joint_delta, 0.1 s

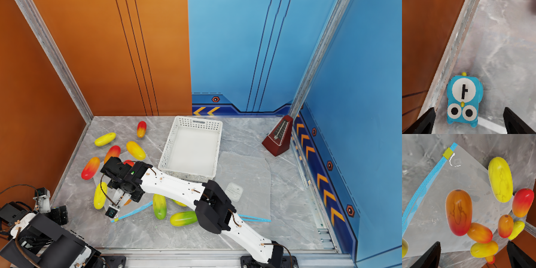R joints 66 139 132 -54 4 -93, 244 231 118, 27 42 -87, 29 82 49, 80. L joints 63 70 27 -18 18 40, 165 514 44, 50 27 -83, 34 -93 -10, 84. Camera -136 -58 890, 65 -1 -76, 0 -100 1

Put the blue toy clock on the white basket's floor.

R501489466496503503501 L477561484613488474501
